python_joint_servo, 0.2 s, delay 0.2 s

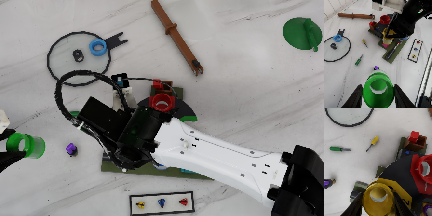R joints 62 115 97 -52 23 46, 271 76 126, 49 9 -86, 20 -98 1, 44. L joints 35 66 61 -87 51 93, 198 282 222, 42 -66 -62, -85 -53 0, 44. Camera -10 16 853, 41 -1 -91, -1 -100 1
right.servo_j([1.082, 2.008, 1.699, -0.903, 0.406, 0.808])
right.gripper.move(0.044)
left.servo_j([0.609, 1.153, 1.065, -1.523, 0.894, 1.619])
left.gripper.move(0.044)

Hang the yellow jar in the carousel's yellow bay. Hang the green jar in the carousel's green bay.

right.servo_j([1.067, 1.965, 1.627, -0.863, 0.394, 0.795])
right.gripper.move(0.000)
left.gripper.move(0.000)
